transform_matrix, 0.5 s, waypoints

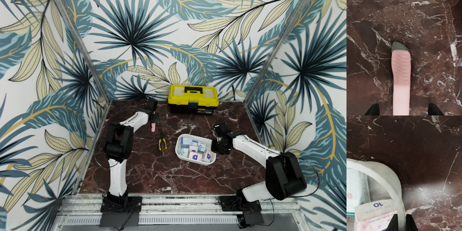R 272 -219 60, 19 6 -98, -23 -97 -11, 7. L 505 182 75, 54 -2 -84, 4 -100 5, 52. Camera -109 59 880, 63 -2 -78, -1 -100 2
right matrix: 0.953 -0.234 0.194 0.272 -0.250 -0.966 0.062 -0.219 0.173 -0.107 -0.979 0.060; gripper: 0.007
left matrix: 0.838 0.042 0.543 0.505 0.061 -0.998 -0.017 0.182 0.542 0.048 -0.839 0.075; gripper: 0.052

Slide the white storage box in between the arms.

right matrix: 0.983 -0.009 0.182 0.206 -0.029 -0.994 0.107 -0.205 0.180 -0.111 -0.977 0.069; gripper: 0.000
left matrix: 0.839 0.041 0.542 0.505 0.060 -0.998 -0.018 0.182 0.541 0.048 -0.840 0.075
